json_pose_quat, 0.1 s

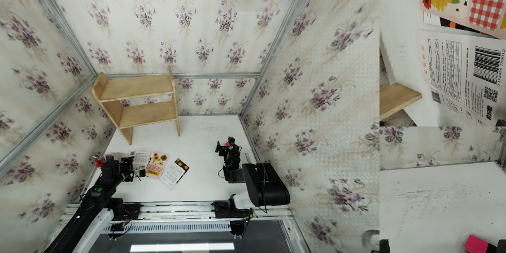R 363 -317 113, 97 -9 -22, -10 -99 -3, 90. L 232 280 86, 76 -9 -65, -65 7 -76, 89. Camera -61 -62 796, 64 -2 -76, -2 -100 1
{"right": {"position": [0.363, -0.317, 0.113], "rotation": [0.021, 0.779, -0.049, 0.625], "gripper": 0.090}, "left": {"position": [0.232, 0.280, 0.086], "rotation": [0.278, -0.605, 0.678, -0.312], "gripper": 0.089}}

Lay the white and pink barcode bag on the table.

{"right": {"position": [0.363, -0.317, 0.114], "rotation": [0.021, 0.779, -0.048, 0.625]}, "left": {"position": [0.228, 0.280, 0.125], "rotation": [0.265, -0.611, 0.685, -0.295]}}
